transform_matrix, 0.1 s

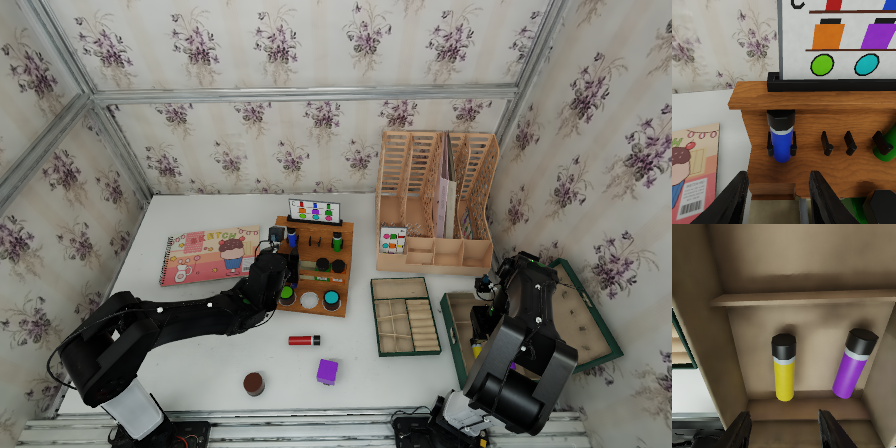R 180 -430 89, -10 1 -99, -1 -100 -1, 45. L 398 46 157, 95 -14 -29, -15 -99 -1, 44. Camera -127 -76 873, 65 -1 -76, -2 -100 0
right matrix: 0.995 -0.007 -0.101 0.180 -0.006 -1.000 0.008 -0.430 -0.101 -0.007 -0.995 0.089; gripper: 0.045
left matrix: 0.287 -0.153 0.946 0.398 -0.053 -0.988 -0.144 0.046 0.957 -0.009 -0.292 0.157; gripper: 0.044

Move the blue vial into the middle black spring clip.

right matrix: 0.995 -0.011 -0.102 0.180 -0.010 -1.000 0.008 -0.430 -0.102 -0.007 -0.995 0.089; gripper: 0.046
left matrix: 0.275 -0.154 0.949 0.402 -0.050 -0.988 -0.146 0.045 0.960 -0.007 -0.279 0.162
